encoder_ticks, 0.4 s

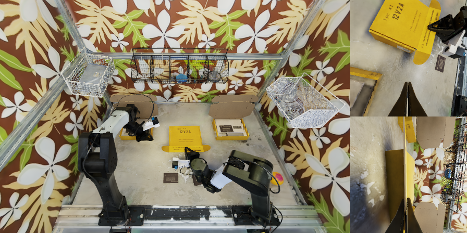R joints 57 117 32 67 36 -74, 312 -8 59, 91 32 -26, 27 0 96, 2. L joints -2 111 86 -67 35 65, 351 198 111, -5 -57 -82, -91 -32 28, 2. Camera -50 64 802, 63 0 -77, 0 -100 0
2698,3376,2414,2807,2462,1202,2,2028,3313,3026,1291,2447,2783,2

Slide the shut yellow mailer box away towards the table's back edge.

2604,3435,2537,2761,2370,1167,0,2057,3329,3106,1243,2369,2884,7
